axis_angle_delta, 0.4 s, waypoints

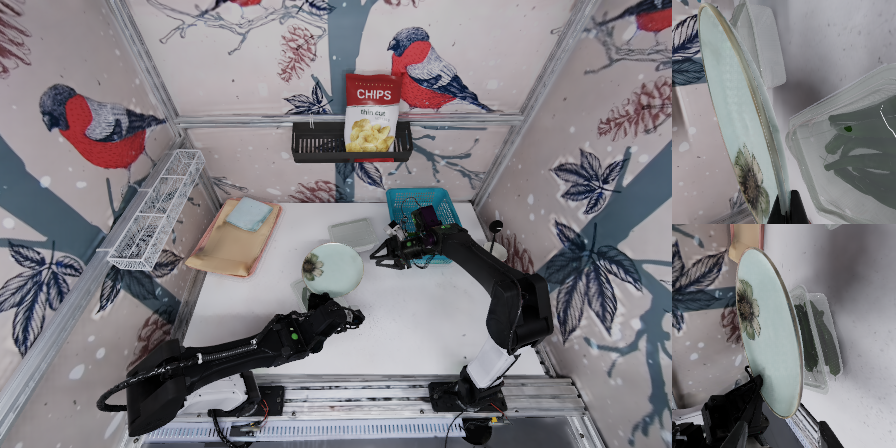R 336 -71 189, 0 86 -51, -2 -51 -86, 37. L 242 87 142, 85 -16 -51, -50 10 -86, 3. Camera -107 60 898, 64 -1 -77, -2 -100 0

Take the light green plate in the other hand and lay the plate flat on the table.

right position: 0.0 0.2 -0.4; rotation: -0.57 0.76 -0.33 0.5; gripper: 3.6
left position: 0.0 0.2 0.0; rotation: 0.95 -0.29 0.11 0.6; gripper: 0.0
